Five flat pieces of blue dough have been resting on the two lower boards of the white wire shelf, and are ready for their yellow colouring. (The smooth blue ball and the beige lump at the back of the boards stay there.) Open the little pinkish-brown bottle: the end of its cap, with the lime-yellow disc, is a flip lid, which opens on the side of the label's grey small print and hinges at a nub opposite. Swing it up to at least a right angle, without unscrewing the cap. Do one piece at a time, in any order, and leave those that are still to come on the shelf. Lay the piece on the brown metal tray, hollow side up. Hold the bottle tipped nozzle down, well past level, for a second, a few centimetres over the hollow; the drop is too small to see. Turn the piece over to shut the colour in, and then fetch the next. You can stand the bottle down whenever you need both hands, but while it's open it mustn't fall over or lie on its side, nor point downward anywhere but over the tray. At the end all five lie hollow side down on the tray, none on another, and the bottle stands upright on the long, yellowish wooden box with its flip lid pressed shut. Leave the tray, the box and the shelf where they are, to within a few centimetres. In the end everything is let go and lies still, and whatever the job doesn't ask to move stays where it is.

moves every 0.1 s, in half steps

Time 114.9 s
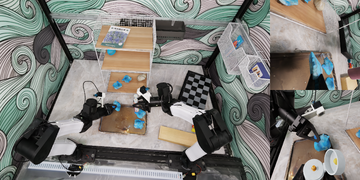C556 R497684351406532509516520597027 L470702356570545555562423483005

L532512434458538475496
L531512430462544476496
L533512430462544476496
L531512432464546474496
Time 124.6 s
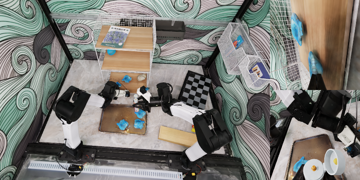C556 R497684351406532509516520597027 L466713400516556582490583445001

L502468506510500501499
L502468506510500501499
L502468506510498501499
L502468506510498499499
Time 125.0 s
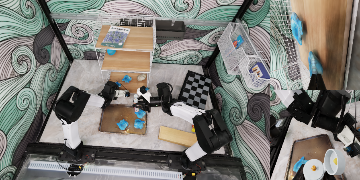C556 R497684351406532509516520597027 L465713400515555582489584446001

L504470506508500497499
L504476504506500498499
L504486504
L504494502
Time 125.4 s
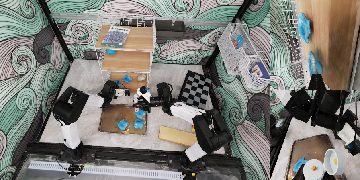C556 R497684351406532509516520597027 L466709401515553584490585448001

L502498502
hold
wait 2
L496496474500506500499
L490494445500510500499
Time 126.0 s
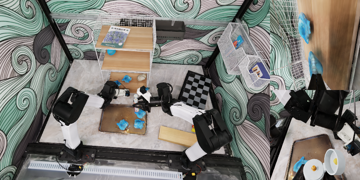C556 R497684351406532509516520597027 L465709399515552584490585449001

L487494419498514500499
L492492412498518500499
L496492416498522500499
L498496414496526500499
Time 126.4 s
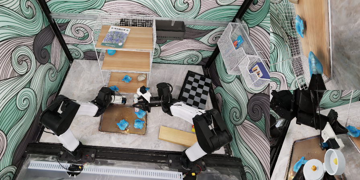C556 R497684351406532509516520597027 L462707385520553583486585449001

L498500410494530500499
L500504410492532503499
L500512406490538505500
L499520400486542507500
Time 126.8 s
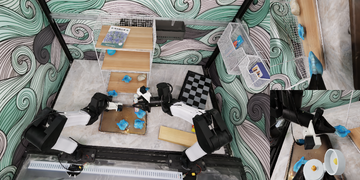C556 R497684351406532509516520597027 L461703373532551580479586454001

L500528412484540507500
L500532410482542507500
L496536404481546509500
L494538416481538509500
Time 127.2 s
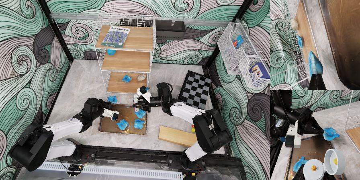C556 R497684351406532509516520597027 L460702361545552572470585458001

L499554420478538507500
L499576420479536509500
L498586434478528507500
L501576452484520505500
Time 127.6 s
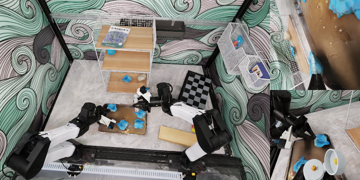C556 R497684351406532509516520597027 L459710352552558562460581457001

L505550478490512501500
L505532490494508498500
L506522494498506496500
L504522494498506496500
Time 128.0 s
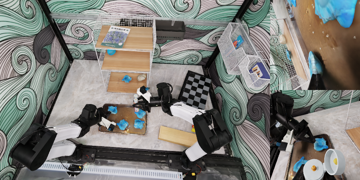C556 R497684351406532509516520597027 L459714351554559560459581457001

L501528490494504498514
L499526490494504498514
R476510496496492494490 L499526486492504501510
R453518491491484491490 L497526484490504501500
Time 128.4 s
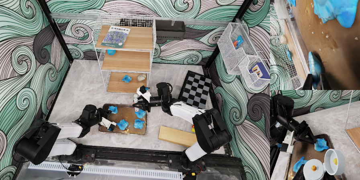C556 R496684352406533508516521597027 L460715352555557561460582459013

R429528487489476485490 L490520477490504501505
R416538476485470481490 L484520469488504501505
R432538474487474481490 L484520467488502501500
R436540472485474479490 L481522463486504503505
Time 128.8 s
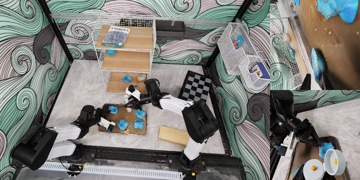C556 R483687352408539494504525597027 L459712351555555563461584462019

R436542470484472477490 L479530457482504503505
R442538472485474479490 L479532457480504503500
R440544468481476479490 L481534455480504503500
R440548466476478478490 L481534453478506505500
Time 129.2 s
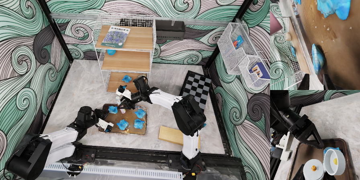C556 R473691351413545481495531595027 L456711349555554564461584463022

R440546470476480478490 L481536453478506505500
R444548472473490480490 L479532453478506505506
R454546475469500480490 L481534449476506506506
R461544481469506482490 L481532449476506506500
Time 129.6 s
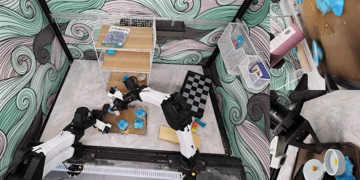C556 R463697349418549472493541591027 L453708347555553565461585464028

R471532484475506486490 L487538455474506504500
R477524488477506488490 L485538453472504506500
R481518489481506491490 L485532453472504506500
R479516489483506491490 L483524455476504504500
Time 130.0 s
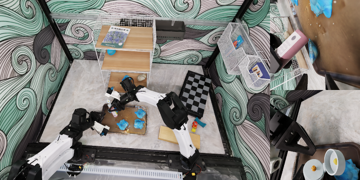C556 R460700350419550471499549587027 L451709344554556563459583461028

R481520487483504491490 L485516461478504503500
R481518487485504493490 L489518463478506503500
R481516489488502495490 L492516464478506501500
R483516489488502495490 L492514466480506501500
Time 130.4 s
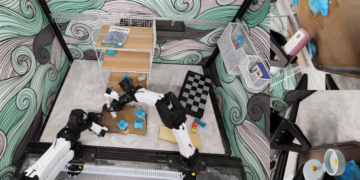C556 R458701350419551470503554584027 L448707342553557563459582460028

R481514489490502497490 L492510466480506501500
R483512489455524481490 L498510470482506499500
R487508489418548467490 L502512474482506499500
R489508489389566457490 L504516476484506499500
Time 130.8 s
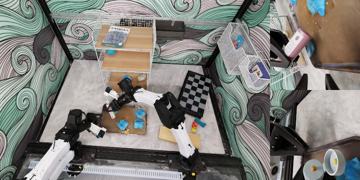C556 R457702350419551470518570569027 L447707340552559562458581459028

R493508488372576450490 L505514480484506499500
R493508488364580447490 L505512482486506497500
R493510486360582445490 L505510484488504497500
R493510486358582445490 L503510486488504499500
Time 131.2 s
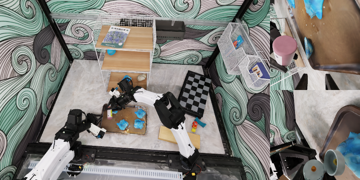C556 R457702350419551470552585503027 L447708339554560559457580457028

R493510486358584445490 L501508490492502499500
R493510486358584445490 L502506494
R493510486358584445490 L500504498
R493510486397560459490
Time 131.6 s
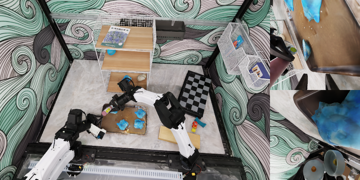C556 R456702350419551470555550433027 L448708338554562557457579455028

R495510486434536474490
R495510486465516486490
R495510486481506491490
R495510486490502495490
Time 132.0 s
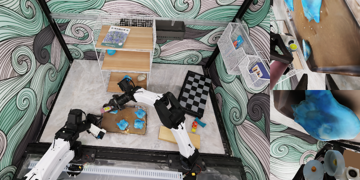C556 R456702350419551470549532419027 L448708338555562557457579455028

R495510486492500497490
R495510486496498496490
R497510490
R500506494
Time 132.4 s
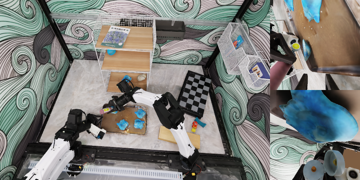C556 R456703348420551469550529418027 L448708338555562557457579455028

hold
hold
hold
hold
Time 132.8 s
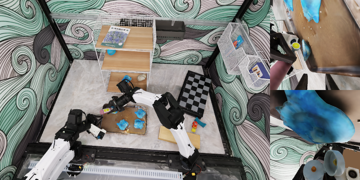C556 R456703348420551469550528418027 L448709338554562557457579455028

hold
hold
R501498514
R502498524
R501500522
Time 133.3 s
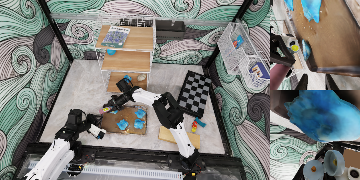C556 R455702349420551469551530419027 L448709338555562557457579455028

R505506512
R510508505
R509506507
R509504507
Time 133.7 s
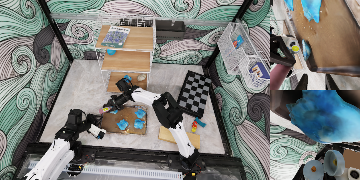C556 R455702349421552468551529419027 L448709338555562557458579455028

R507502508
R506502506
R504502502
hold
